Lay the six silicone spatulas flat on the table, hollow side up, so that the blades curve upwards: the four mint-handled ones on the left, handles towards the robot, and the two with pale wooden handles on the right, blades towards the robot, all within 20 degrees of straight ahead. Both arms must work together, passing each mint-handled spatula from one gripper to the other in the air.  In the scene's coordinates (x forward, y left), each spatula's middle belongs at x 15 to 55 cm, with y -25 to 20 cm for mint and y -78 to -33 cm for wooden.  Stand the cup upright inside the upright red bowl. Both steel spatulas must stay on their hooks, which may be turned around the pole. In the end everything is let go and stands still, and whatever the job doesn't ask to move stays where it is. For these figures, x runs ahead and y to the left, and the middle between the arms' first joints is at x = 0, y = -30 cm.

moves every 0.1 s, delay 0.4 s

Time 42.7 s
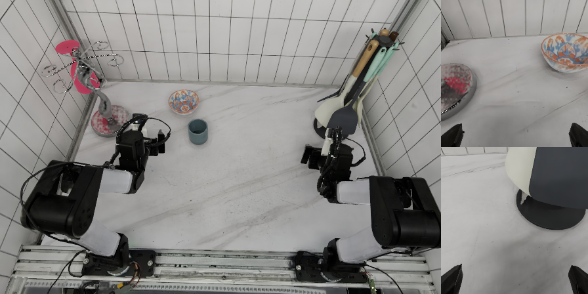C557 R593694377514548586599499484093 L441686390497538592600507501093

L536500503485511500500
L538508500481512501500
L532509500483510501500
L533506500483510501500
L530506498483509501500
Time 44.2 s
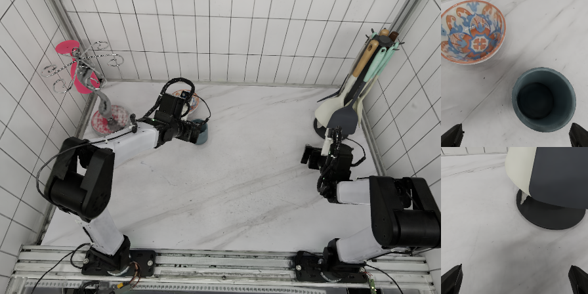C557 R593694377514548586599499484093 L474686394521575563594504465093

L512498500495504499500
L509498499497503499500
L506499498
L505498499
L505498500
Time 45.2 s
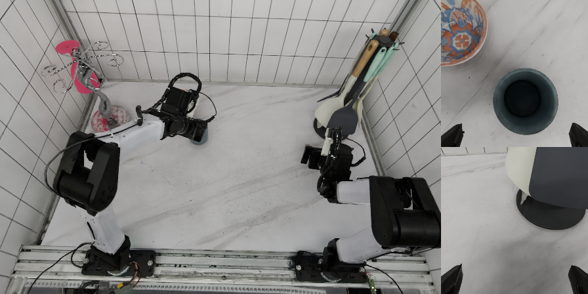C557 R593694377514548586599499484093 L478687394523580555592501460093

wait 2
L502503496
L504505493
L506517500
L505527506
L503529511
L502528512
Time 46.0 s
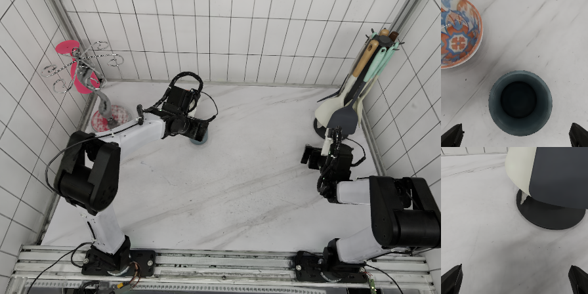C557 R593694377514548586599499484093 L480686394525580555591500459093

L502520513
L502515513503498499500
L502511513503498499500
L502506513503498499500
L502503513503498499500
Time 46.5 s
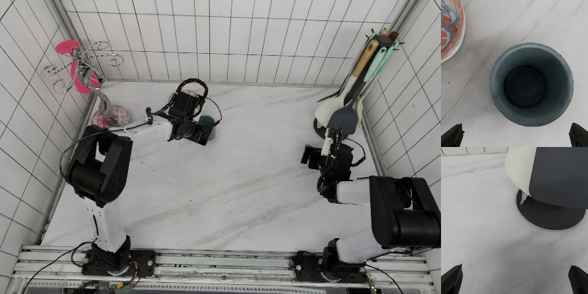C557 R593694377514548586599499484093 L483695395525581552590500457093

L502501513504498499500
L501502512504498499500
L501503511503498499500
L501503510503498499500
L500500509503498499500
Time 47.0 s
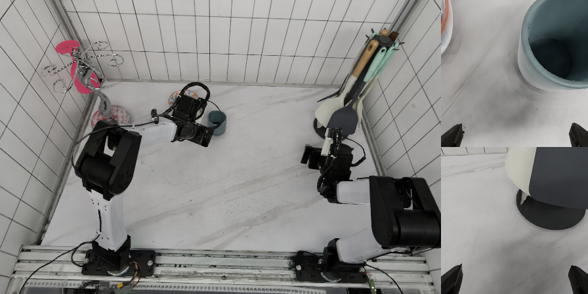C557 R593694377514548586599499484093 L484701398525582552590500457093

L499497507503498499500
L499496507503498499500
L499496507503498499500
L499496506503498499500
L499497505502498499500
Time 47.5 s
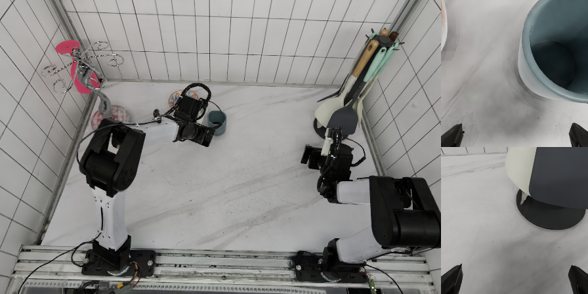C557 R593694377514548586599499484093 L485703399525582552590500457093

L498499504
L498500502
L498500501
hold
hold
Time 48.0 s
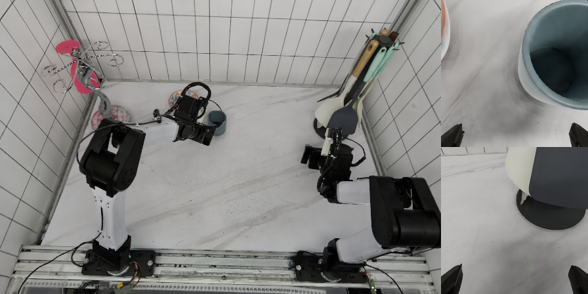C557 R593694377514548586599499484093 L485702400526580554591499458093

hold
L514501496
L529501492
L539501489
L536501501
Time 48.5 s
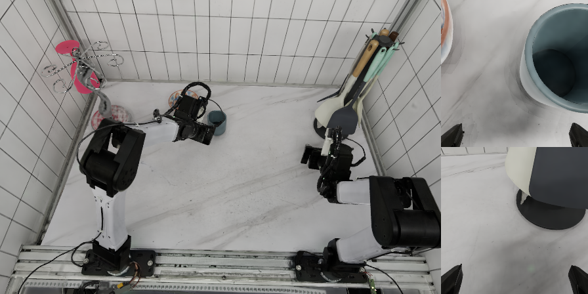C557 R593694377514548586599499484093 L485702401525580554591500459093

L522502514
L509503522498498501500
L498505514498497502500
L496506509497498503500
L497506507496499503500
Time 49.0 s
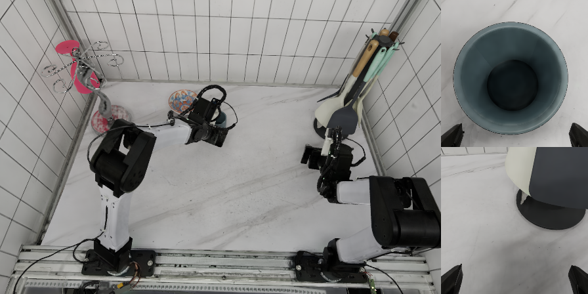C557 R593694377514548586599499484093 L498701400527579555590499456093

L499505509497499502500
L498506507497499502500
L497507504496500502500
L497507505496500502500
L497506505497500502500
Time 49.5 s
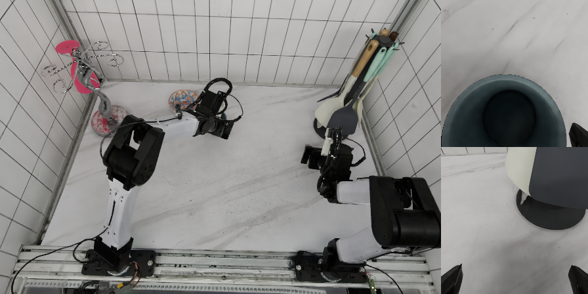C557 R593694377514548586599499484093 L502701408527578557591500458093

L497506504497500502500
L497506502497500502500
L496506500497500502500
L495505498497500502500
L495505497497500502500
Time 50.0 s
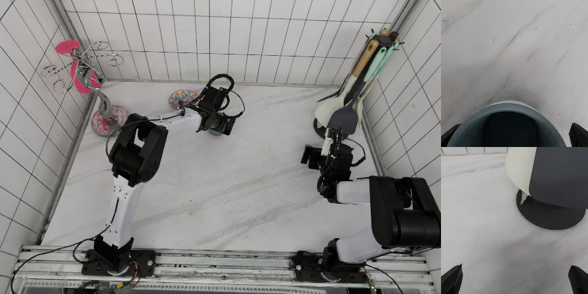C557 R593694377514548586599499484093 L503701411526578557591500458093

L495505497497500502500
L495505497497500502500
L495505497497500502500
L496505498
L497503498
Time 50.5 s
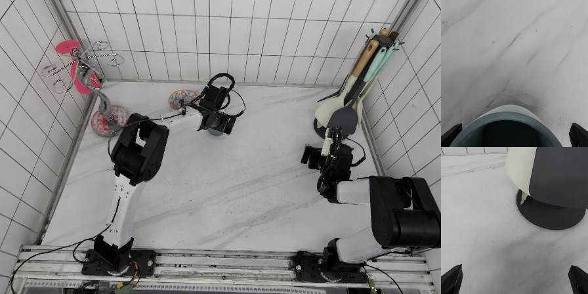C557 R593694377514548586599499484093 L504701412526578556591500458093

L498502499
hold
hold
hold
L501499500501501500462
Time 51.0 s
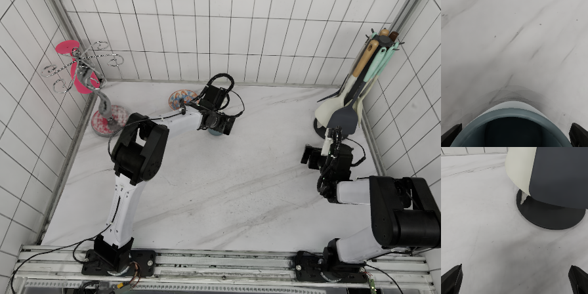C557 R593694377514548586599499484093 L503702412524580554591500459093

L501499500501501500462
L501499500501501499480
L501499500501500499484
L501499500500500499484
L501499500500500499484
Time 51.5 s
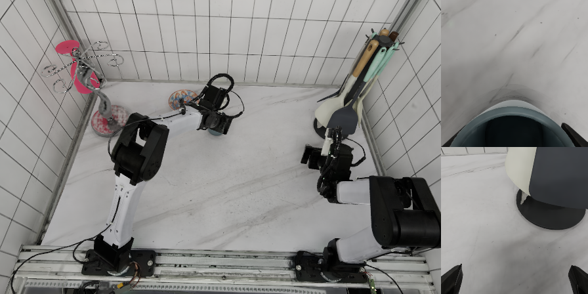C557 R593694377514548586599499484093 L502703412524580554591500459073

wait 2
R501486494503502499489 L501493500
R502472488507503499489 L501486500
R503461484510505498494 L500480500
R505449487511506497489 L486463509501498500490
R507446490511507497489 L472447518501495500490
R509450495508507497482 L463443526502494499490
R509454502507507498488 L460443529504493498490
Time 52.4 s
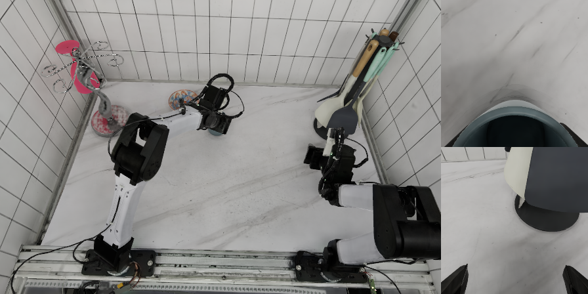C557 R593688375516544589599499483083 L502703412524581554591501459071

R508458506506506498494 L463452524503495499490
R505472505503504498500 L478464512
R505470506504504498489 L480470513502499499490
R506465509506504498489 L476476517502498499490
R506456512508504498493 L469478522502496499490
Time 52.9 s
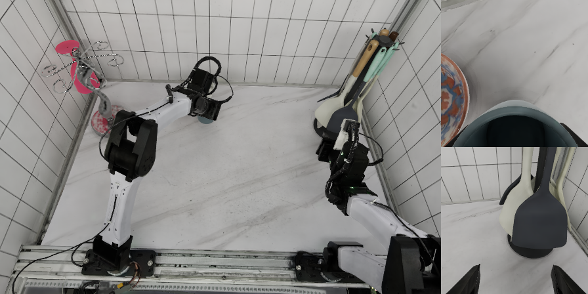C557 R595667373523528593597499477061 L490693420519581555594501466071

R505462510507503498500 L473482520503496499490
R506463510507503497489 L472489519502496500490
R508463511507504497489 L473494518500497500490
R508459513508504497494 L472493522501497500490
R507464512507504498500 L479491519
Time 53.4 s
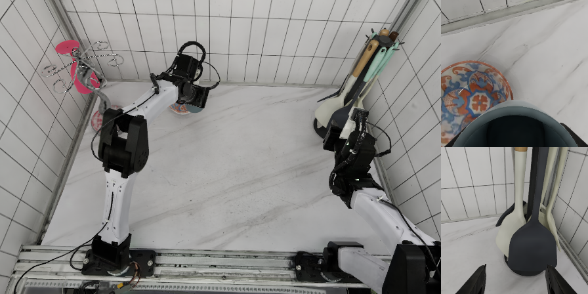C557 R597655376527521594596499473050 L479685427517581557596500472071

R508469510506504498489 L486490511
R508474508505504498489 L497490505
R508475508504503498493 L505489503
R507476507504503498500 L506489503
R507479507504503499500 L507489503
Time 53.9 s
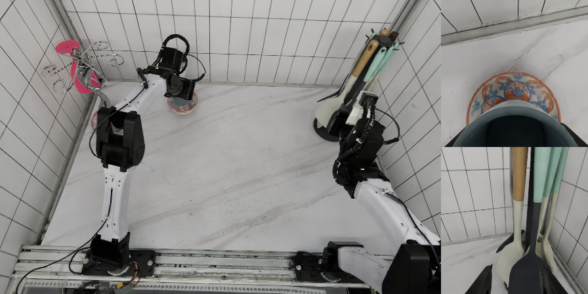C557 R598642380529512595596499471037 L466686435512581557598501478072

R506483506503503499500 L506489503
R506485506503503499500 L506490503
R506484505503503499500 L505493502
R506483505503503499500 L504496501
R506483504503503499500 L503500500
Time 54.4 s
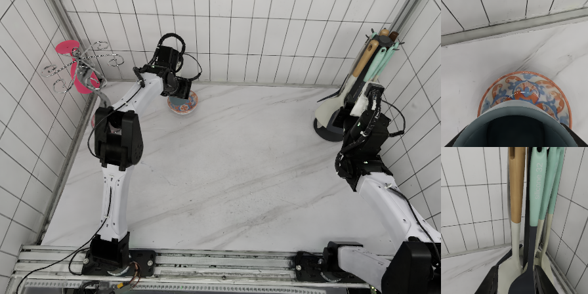C557 R599635382530507595595500470028 L464685435512581557598501478072

R506486504503503499500 L501501499
R506491503502502499500
R505493502
R505492502
R503492502
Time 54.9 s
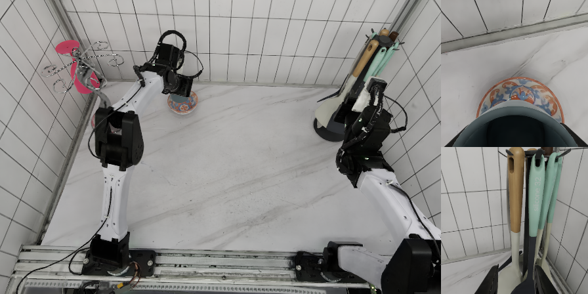C557 R599632383531504595595500469028 L466683436513580558597500477072

R503492502
R503492502
R503493501
R502496500
hold
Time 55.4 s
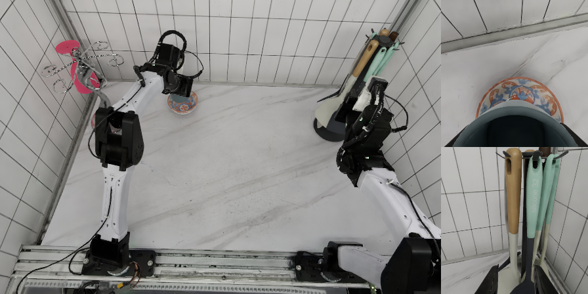C557 R600632384532504595595500468028 L466683436513580558597500477072

hold
hold
hold
hold
hold
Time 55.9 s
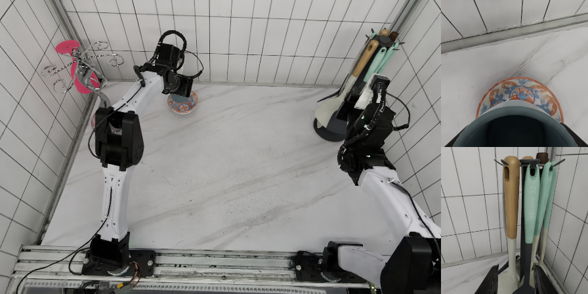C557 R601630384532503595595499468028 L466683436513580558597500477072

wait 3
L502511504
L505521507
L506527508
L506530507
L505527504
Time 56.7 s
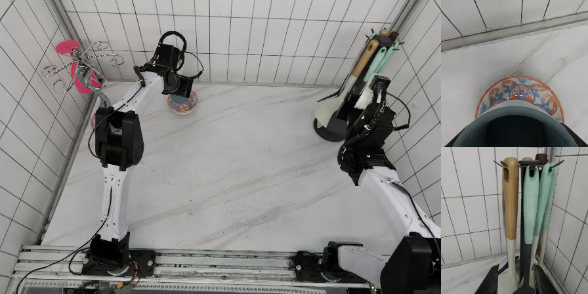C557 R601630384533503594595499467028 L466684436513580558597500477072

L504519504
L503513505
L503510506
L502510505
L502511504
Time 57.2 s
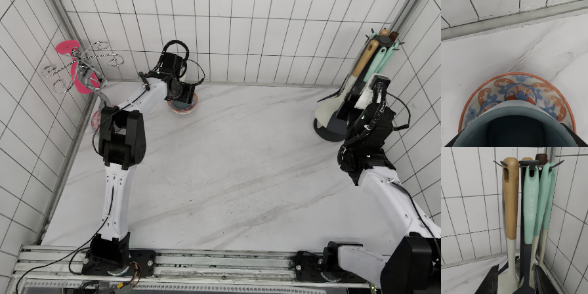C557 R601630384533503594595499467028 L467693436513582556597500477072

L502513503
L502512503
L502510503
L502507503
L502504503
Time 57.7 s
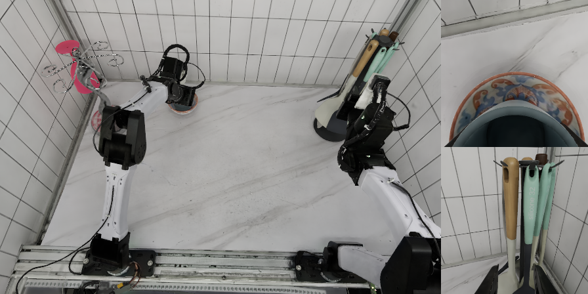C557 R601630384533503594595499467028 L467697437514580558597500476072

L502504502
L501504502
L501504501
L501503501
hold
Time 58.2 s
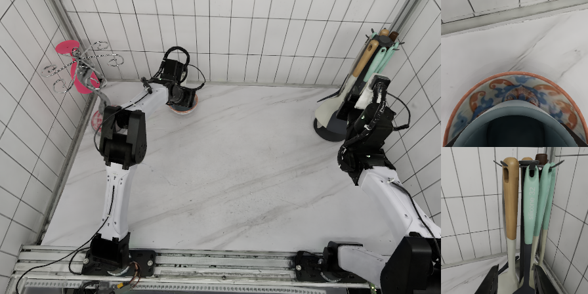C557 R601630384533503594595499467028 L467698437514580558597500476072

hold
hold
hold
R505503508 L499501500499499500517
R510505515 L499500499499499500517
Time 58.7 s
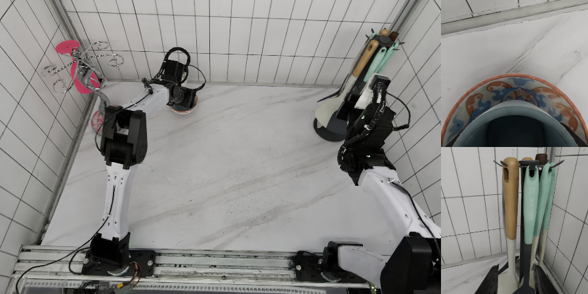C557 R601630384533503594595499467028 L468699437514580558597500477072

R513506522499500499500 L500501499499499500514
R512502524 L499501499
R509495523502497499495
R509493522503497498495
R506494520503497498500 L497489490
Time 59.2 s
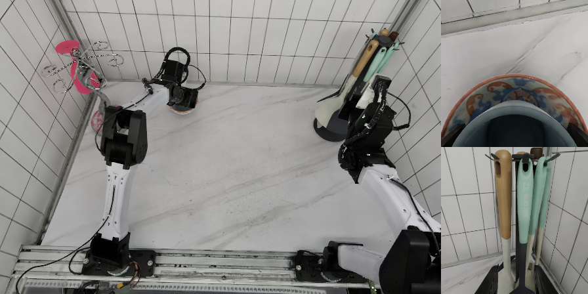C557 R604632386535504594594499465028 L468699438514580559597500477087

R505495519503497498500 L495479480
R502495516503496499500 L494472474
R501493514503497499500 L493458468502498497494
R500492514502497499500 L493451466506496494494
R499492514502497499500 L493450467508495492500
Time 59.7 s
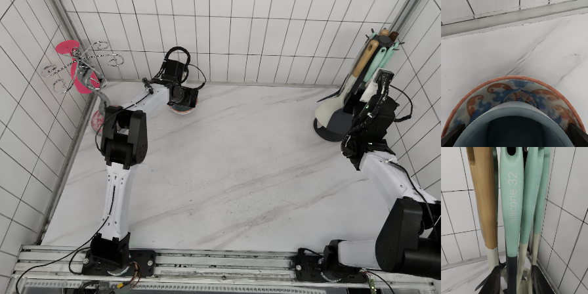C557 R610635394536506593593498464024 L468699437514580559597500478087

R499494513502497499500 L495449470512493490494
R500496512 L495452472513492489494
R499496511 L495457472513492488500
R499495509 L497465483511494491500
R498494508 L498468486511495492494
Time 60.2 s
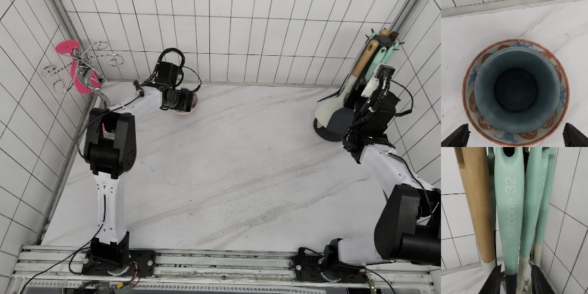C557 R612635398535504593594498465024 L465690425513580559598497482081

R498495507 L498473487510496493494
R498496507 L497477483508496493500
R498496506 L498475485508497494500
R498496506 L498474488509497495500
R498496505 L499477489508498495500
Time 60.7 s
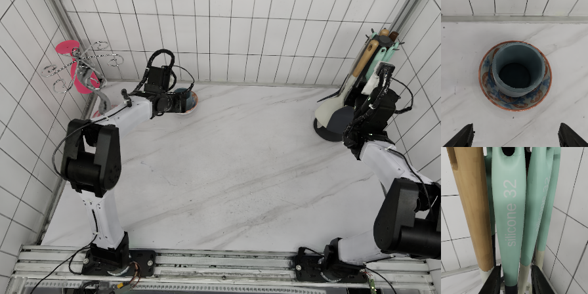C557 R613635400535504594594498465024 L463681416515572567599488490072

R498497505 L499480490507498496500
R498497505 L498481490506498496500
R498497506 L498481490506498497500
R498497505 L498482490506498497500
R498498503 L499483492506499498500
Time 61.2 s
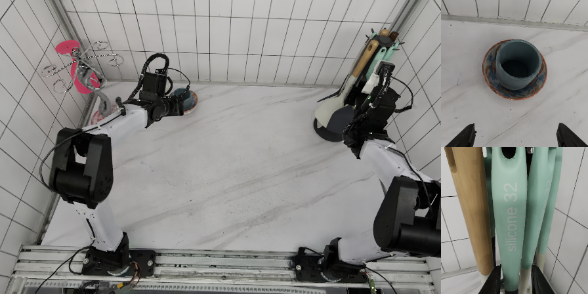C557 R613634401535504594594498465024 L462677411517568571598483493071

R499499501 L499485494505500498500
L499487495504500499500
L499488496504500499500
L499488495504500499500
L499488495504500499500
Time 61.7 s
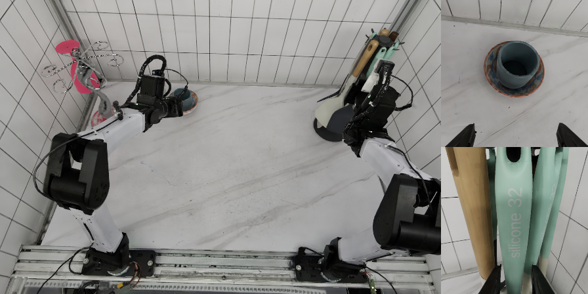C557 R613634402534503594594498466024 L461675409517566573598481495071

L499488497503500499500
L500491499
L500497500
hold
hold
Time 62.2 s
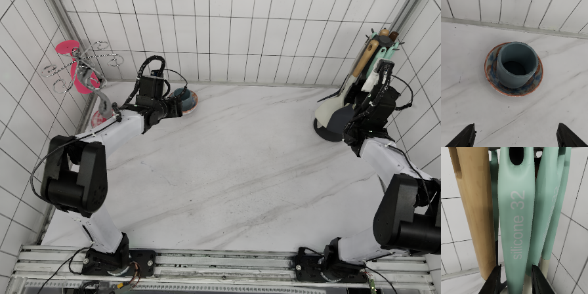C557 R613634403533503594594498467024 L461674408517564575598480495071

hold
R500500500500500500476
R500500500500500500476
R500500500500501500488
R501500500500501500488
R500500500500501500488
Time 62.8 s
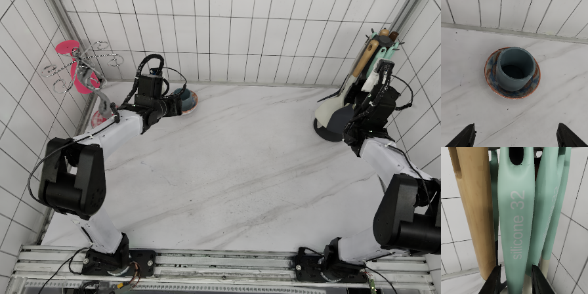C557 R613634403533503594594498467019 L461672408517563576598480494071

R500499500
R500498500
R501497499500496500490
R502496499500491500490
R502496498500487500490
R501496497500485501490
R498496496500489501490
R495495496500492501490
R493494494500495501490
R493493491500496501490
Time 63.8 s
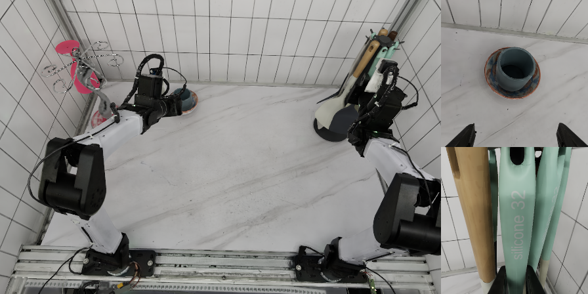C557 R614634403526503597597497474013 L461672408517563576598480494071

R494491488500497501490
R493490485
R493489482
R493490480
R493494483
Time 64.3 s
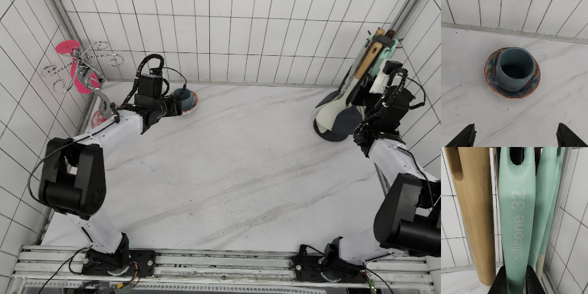C557 R615634402521504598598498479013 L461672408517563576598480494071

R494498485
R494500486
R494502485
R495500484
R495498484
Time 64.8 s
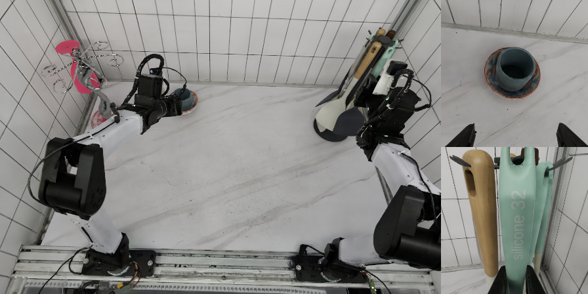C557 R614630398520503598598498480013 L461672408517563576598480494071

R496498487
R497499490
R497500492
R497501493
R497501493
